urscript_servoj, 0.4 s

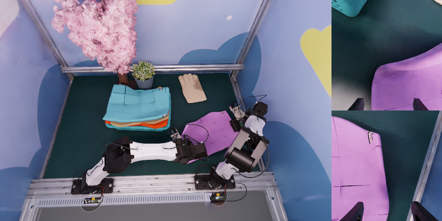R joints -37 85 53 -32 -17 -57, 297 -468 84, 49 -1 -87, 34 -92 20, 64. L joints -81 127 104 -54 -35 -102, 171 -149 81, 61 -9 -79, 32 -88 34, 64. Camera -189 -40 984, 54 -3 -84, -4 -100 1
servoj([-0.6475, 1.4869, 0.9256, -0.5515, -0.2892, -1.0013]) # right
rq_move(74) # right
servoj([-1.4070, 2.2179, 1.8201, -0.9429, -0.6189, -1.7879]) # left
rq_move(76) # left

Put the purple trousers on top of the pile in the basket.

servoj([-0.6520, 1.4898, 0.9000, -0.5383, -0.3413, -0.9903]) # right
rq_move(72) # right
servoj([-1.4110, 2.2285, 1.8170, -0.9632, -0.6594, -1.8117]) # left
rq_move(73) # left
